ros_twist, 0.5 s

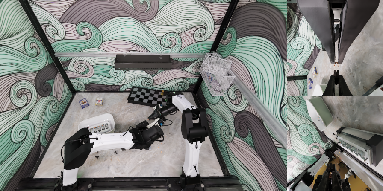R 337 -113 167, -21 87 -43, -40 -48 -78, 6. L 307 -81 162, 90 -1 -44, -39 -49 -78, 7. Camera -123 -65 854, 69 -1 -72, 0 -100 1

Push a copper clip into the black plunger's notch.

right_twist: {linear: {x: -0.005, y: 0.015, z: -0.005}, angular: {x: 0.00, y: 0.00, z: 0.00}}
right_gripper: {position: 0.000}
left_twist: {linear: {x: 0.000, y: 0.000, z: 0.000}, angular: {x: 0.00, y: 0.00, z: 0.00}}
left_gripper: {position: 0.000}
